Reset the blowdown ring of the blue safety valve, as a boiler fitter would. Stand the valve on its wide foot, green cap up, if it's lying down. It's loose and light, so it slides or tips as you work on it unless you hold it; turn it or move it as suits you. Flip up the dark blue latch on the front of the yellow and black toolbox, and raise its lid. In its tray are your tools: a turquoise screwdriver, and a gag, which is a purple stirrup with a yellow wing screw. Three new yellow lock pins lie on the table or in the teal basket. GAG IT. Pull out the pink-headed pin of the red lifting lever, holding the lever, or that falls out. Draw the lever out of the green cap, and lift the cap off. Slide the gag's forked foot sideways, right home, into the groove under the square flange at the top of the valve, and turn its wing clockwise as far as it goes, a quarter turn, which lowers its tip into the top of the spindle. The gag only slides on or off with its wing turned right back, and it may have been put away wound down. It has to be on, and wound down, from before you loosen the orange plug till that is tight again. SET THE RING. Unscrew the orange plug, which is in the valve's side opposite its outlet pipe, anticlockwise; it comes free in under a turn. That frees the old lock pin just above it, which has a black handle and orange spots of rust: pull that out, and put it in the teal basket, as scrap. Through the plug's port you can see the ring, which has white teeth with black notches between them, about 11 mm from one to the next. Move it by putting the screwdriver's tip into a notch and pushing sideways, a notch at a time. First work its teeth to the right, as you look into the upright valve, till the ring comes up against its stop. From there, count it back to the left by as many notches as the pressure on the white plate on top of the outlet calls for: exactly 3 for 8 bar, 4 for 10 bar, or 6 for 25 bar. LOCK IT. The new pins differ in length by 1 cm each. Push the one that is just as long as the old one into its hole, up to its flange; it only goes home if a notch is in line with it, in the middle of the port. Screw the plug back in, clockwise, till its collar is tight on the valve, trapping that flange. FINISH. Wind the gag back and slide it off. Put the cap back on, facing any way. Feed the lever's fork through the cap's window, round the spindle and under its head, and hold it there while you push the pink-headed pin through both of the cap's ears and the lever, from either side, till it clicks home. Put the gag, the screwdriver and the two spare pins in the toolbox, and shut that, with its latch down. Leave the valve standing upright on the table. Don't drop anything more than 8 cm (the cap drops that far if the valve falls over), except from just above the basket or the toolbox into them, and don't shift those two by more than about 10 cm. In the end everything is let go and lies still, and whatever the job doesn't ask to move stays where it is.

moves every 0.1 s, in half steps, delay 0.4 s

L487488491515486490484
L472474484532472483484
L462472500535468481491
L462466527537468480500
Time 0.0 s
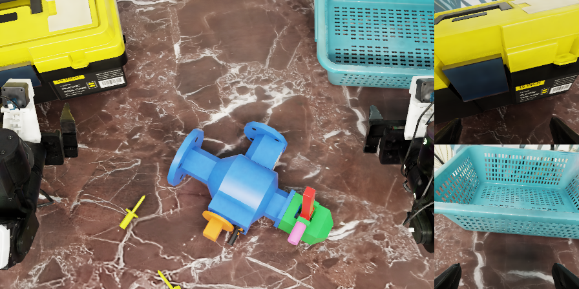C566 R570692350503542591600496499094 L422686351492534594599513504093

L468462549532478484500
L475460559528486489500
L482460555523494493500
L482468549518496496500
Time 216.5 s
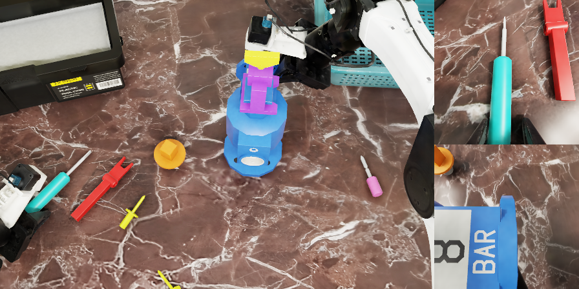C566 R519691365444583505510502599009 L419712317538572558578508438036

L508470512528506480500
L507478510520506490500
L504484509515506495500
L504492509513506496500
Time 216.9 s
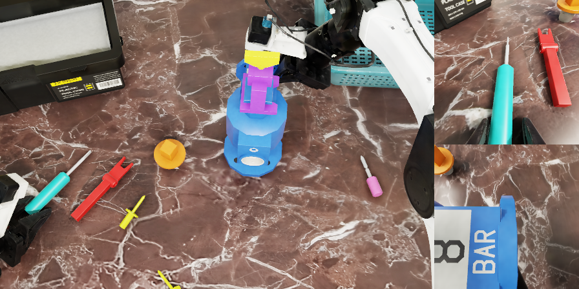C566 R519691365444583505510502599009 L420712318552552568580499440036

L503490507512504497500
L503490505510504497500
L503490501506502499500
L503490501505502497500
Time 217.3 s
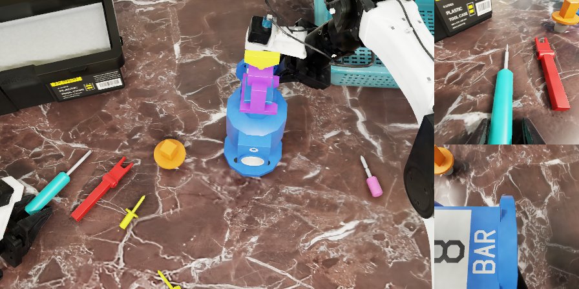C566 R519691365444583505510502599009 L420712318555545570579499439036

L503490501505502497500
L501490502505502497500
L501490502505502497500
L503490501
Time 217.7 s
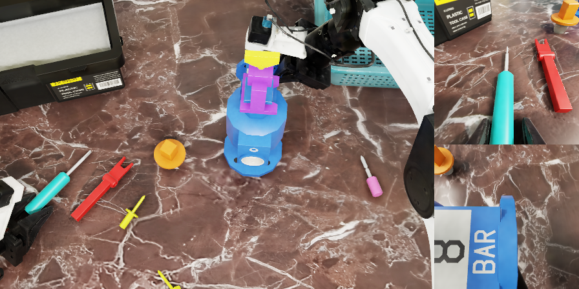C566 R519691365444583505510502599009 L420712319556543571579500438036

L501492502
L501494502
L499496503
hold
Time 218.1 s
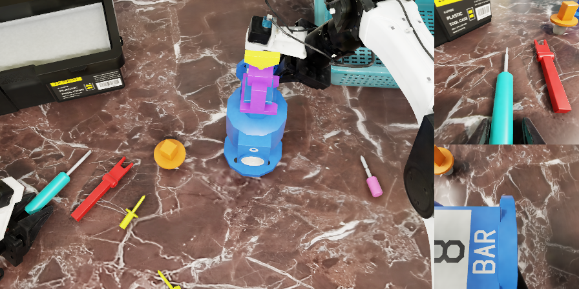C566 R519691365444583505510502599009 L420711319556543571579500438036

hold
hold
hold
L496500502500504500500
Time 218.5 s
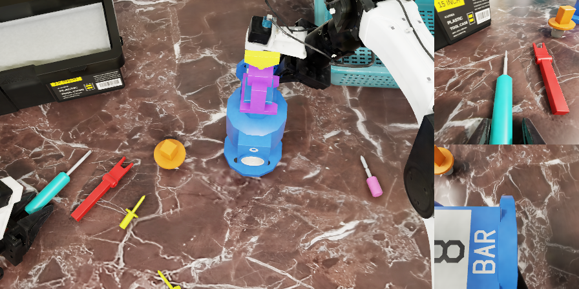C566 R519691365444583505510502599009 L421710319557541571578500438036

L494500505500508500500
L494500505498508501500
L500504500498506501500
L508508489
L508508489
L507506492
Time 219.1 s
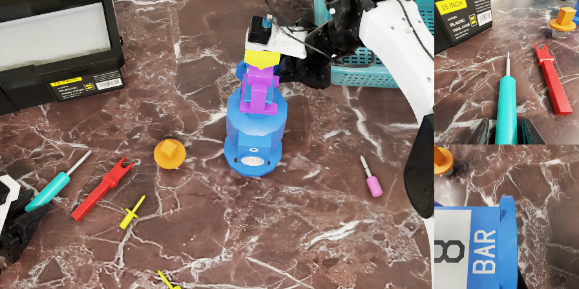C566 R519691365444583505510502599009 L419710320557540571578502437036

L507506492
L507506492
L505504493
L505502496
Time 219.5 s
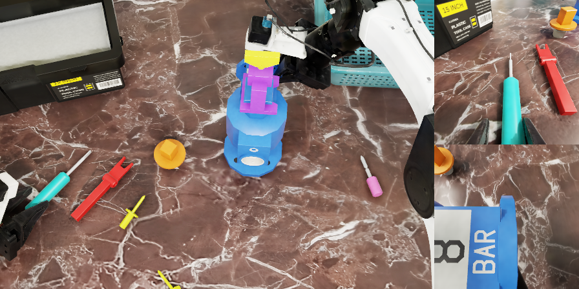C566 R519691365444583505510502599009 L419710321558541571577502436036

hold
hold
hold
L500500500500500500463
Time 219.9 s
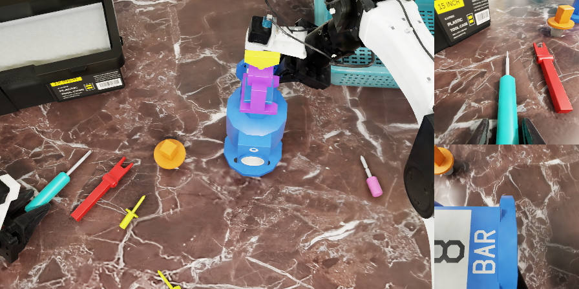C566 R519691365444583505510502599009 L420710320559541570576501435036

L500500500500500500463
L500500500500500500481
L501500502500500500481
L498500501500500500481
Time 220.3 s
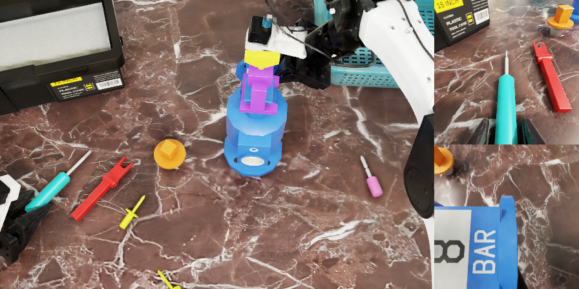C566 R519691365444583505510502599009 L420710319559541570576501435028

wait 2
L500482500
L500464500
L521436488490498503490
L539416479482498504490
L570420457463494507490
L593442435444490503490
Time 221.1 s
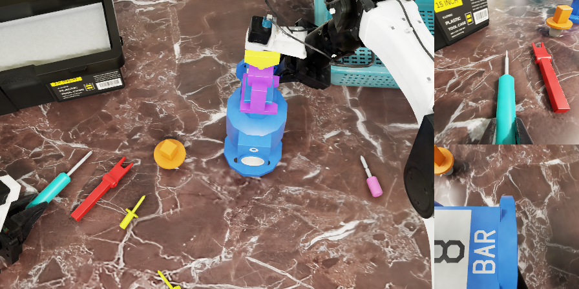C566 R519691365444583505510502599009 L420710319559541569576500435019

L599462421428482504490
L591470418420474505490
L584480421417462518490
L580484426421452529490
